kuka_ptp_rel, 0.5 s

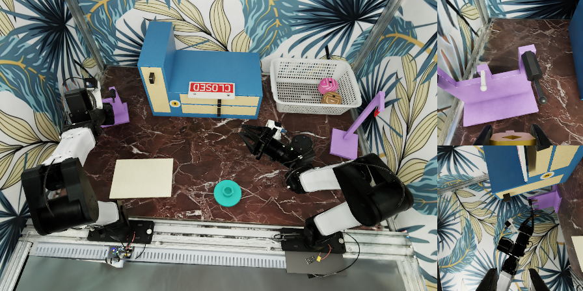R joints 25 84 16 72 -33 106, 285 -69 188, 53 85 5, -19 18 -97, 26. L joints 19 74 43 -2 6 8, 375 416 156, 81 18 -56, 17 -98 -8, 32. Camera -173 6 848, 52 0 -86, 4 -100 2

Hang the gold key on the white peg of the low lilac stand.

R: GRIP(25.8)
L: PTP_REL {A1 1.83, A2 8.31, A3 7.72, A4 -4.09, A5 0.20, A6 -4.17}
L: GRIP(0.5)
